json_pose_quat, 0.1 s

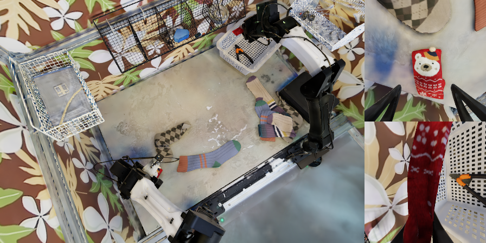R 644 -304 190, 73 -10 -68, -68 -11 -72, 26. L 265 436 67, 6 -1 -100, -91 -42 -5, 95. Camera 207 288 856, 25 -14 -96, -50 -87 0
{"right": {"position": [0.644, -0.304, 0.190], "rotation": [0.233, -0.669, 0.625, -0.329], "gripper": 0.026}, "left": {"position": [0.265, 0.436, 0.067], "rotation": [0.009, -0.841, 0.540, -0.027], "gripper": 0.095}}

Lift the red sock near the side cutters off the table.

{"right": {"position": [0.635, -0.314, 0.172], "rotation": [0.175, -0.667, 0.650, -0.321], "gripper": 0.000}, "left": {"position": [0.257, 0.442, 0.070], "rotation": [-0.004, -0.844, 0.536, 0.003]}}
